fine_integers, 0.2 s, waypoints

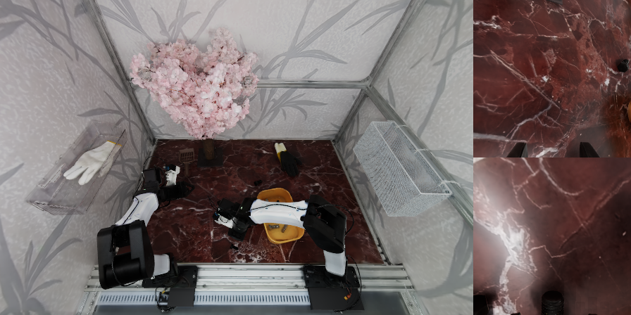R 164 52 35, 5 13 -99, 92 -38 -1, 43. L 324 267 124, 54 -54 -65, -10 -80 59, 33. Camera -115 61 880, 63 -1 -77, 0 -100 1
16428,5181,3480,-25408,-16963,-1712,4312,32439,26687,12357,23929,1177,7519,3338

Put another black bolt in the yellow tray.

16211,4979,1992,-25530,-16826,-1625,4380,32414,26660,12356,23916,1174,7506,3450
